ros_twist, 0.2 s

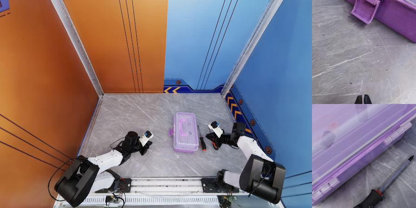R 263 -283 102, 48 60 -64, 72 -69 -11, 9. L 231 97 66, 44 -70 -56, -83 -56 6, 2. Camera -126 57 880, 65 0 -76, 0 -100 0

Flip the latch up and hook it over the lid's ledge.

right_twist: {linear: {x: 0.029, y: 0.014, z: 0.003}, angular: {x: 0.34, y: -0.44, z: 0.61}}
right_gripper: {position: 0.001}
left_twist: {linear: {x: -0.005, y: -0.202, z: -0.105}, angular: {x: -0.06, y: -0.04, z: 0.05}}
left_gripper: {position: 0.000}
